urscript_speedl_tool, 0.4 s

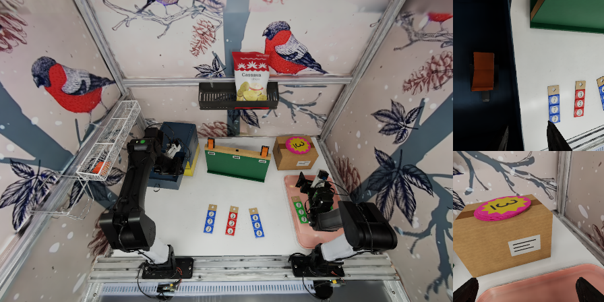R 409 772 482, 19 15 97, 97 9 -21, 96. L -213 660 438, 29 93 24, 95 -24 -20, 35. Camera 899, -1 77 64, 100 1 0

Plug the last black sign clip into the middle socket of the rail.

speedl(in_tool([0.000, 0.000, 0.000, 0.00, 0.00, 0.00]), a=5) # right
rq_move(0) # right
speedl(in_tool([0.072, -0.127, 0.032, 0.14, 0.13, -0.10]), a=5) # left
rq_move(160) # left
